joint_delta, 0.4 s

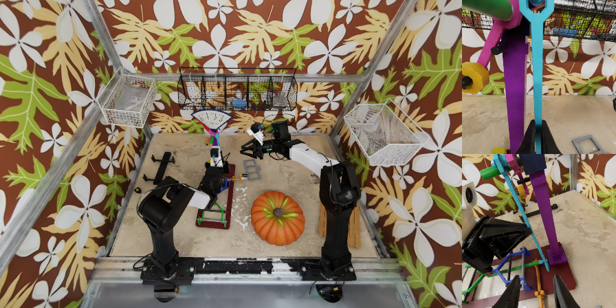R joints 20 119 93 -12 -57 -17, 448 8 206, 11 93 -34, 94 -20 -27, 35. L joints -32 106 40 67 -27 -5, 441 117 188, 100 -9 0, -9 -99 8, 6. Camera -118 66 881, 63 0 -78, 0 -100 0

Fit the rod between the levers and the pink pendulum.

R500500500500500500501 L508489482500508539494
